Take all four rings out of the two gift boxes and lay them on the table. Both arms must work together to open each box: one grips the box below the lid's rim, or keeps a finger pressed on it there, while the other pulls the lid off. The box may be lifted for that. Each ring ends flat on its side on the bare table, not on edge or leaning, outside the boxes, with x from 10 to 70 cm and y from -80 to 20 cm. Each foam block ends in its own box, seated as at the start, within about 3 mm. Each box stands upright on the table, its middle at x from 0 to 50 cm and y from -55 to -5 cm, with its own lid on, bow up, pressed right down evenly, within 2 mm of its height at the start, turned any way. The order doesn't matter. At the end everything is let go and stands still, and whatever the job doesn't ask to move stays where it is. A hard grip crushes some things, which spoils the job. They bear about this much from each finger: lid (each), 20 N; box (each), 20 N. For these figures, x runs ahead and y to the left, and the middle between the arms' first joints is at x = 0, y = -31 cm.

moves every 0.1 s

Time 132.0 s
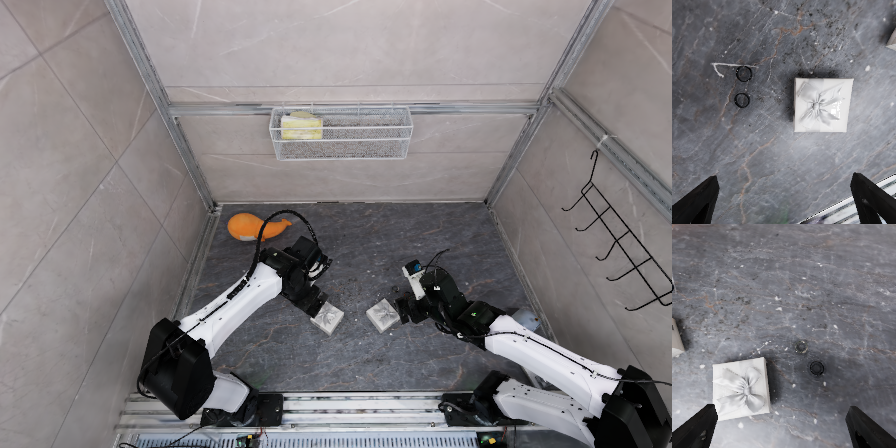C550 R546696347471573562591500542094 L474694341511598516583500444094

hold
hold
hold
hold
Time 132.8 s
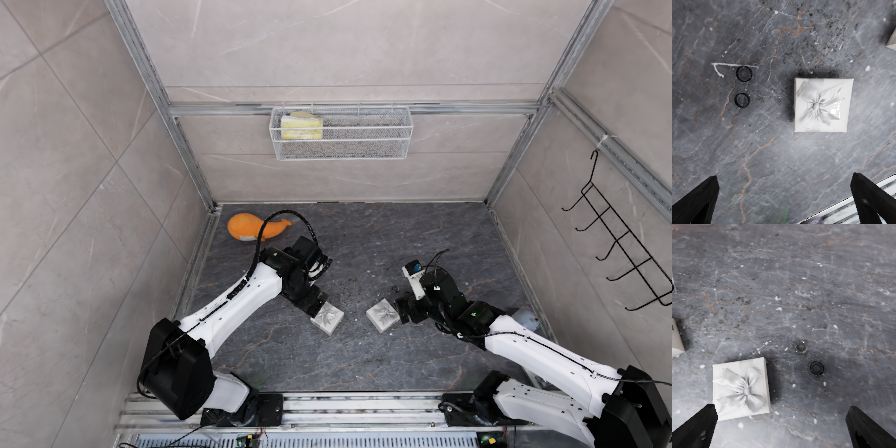C550 R546696347471573562591500542094 L474694341511598516583500444094

done
